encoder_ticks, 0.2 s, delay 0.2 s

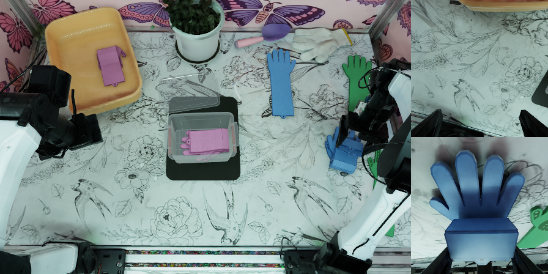R joints -18 124 97 -85 0 2, 304 -406 59, -37 13 -92, -34 -94 0, 68. L joints -2 82 74 -74 -4 -22, 269 305 174, 15 5 -99, 34 -94 0, 91. Camera 5 5 864, 38 0 -93, 0 -100 1
1842,3463,3151,1076,2050,2067,68,2023,2980,2894,1204,2000,1798,91

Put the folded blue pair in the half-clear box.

1837,3468,3169,1038,2047,2060,81,2023,2980,2894,1204,2000,1798,91
